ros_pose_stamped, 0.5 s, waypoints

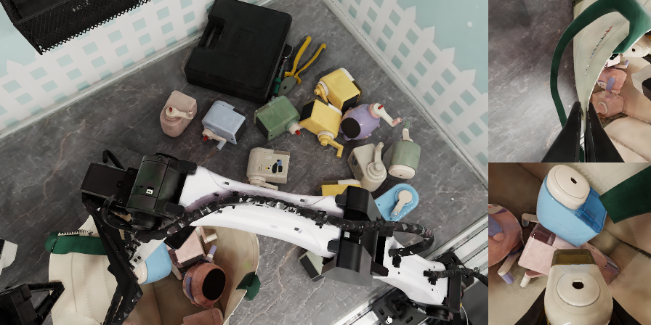R 352 39 127, 11 9 -99, 92 37 13, 47. L 333 230 194, 19 -61 -77, -31 -78 54, 3. Camera 160 1 820, 29 -18 -94, -53 -85 0
right_pose: {position: {x: 0.3522, y: 0.0392, z: 0.1266}, orientation: {x: 0.558, y: 0.827, z: 0.067, w: 0.019}}
right_gripper: {position: 0.0468}
left_pose: {position: {x: 0.3335, y: 0.2299, z: 0.1938}, orientation: {x: 0.934, y: -0.118, z: 0.142, w: 0.306}}
left_gripper: {position: 0.0033}

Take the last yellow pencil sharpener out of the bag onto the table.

right_pose: {position: {x: 0.3435, y: 0.0328, z: 0.1646}, orientation: {x: 0.554, y: 0.828, z: 0.087, w: 0.021}}
right_gripper: {position: 0.0409}
left_pose: {position: {x: 0.3327, y: 0.2298, z: 0.1937}, orientation: {x: 0.935, y: -0.116, z: 0.145, w: 0.302}}
left_gripper: {position: 0.0000}
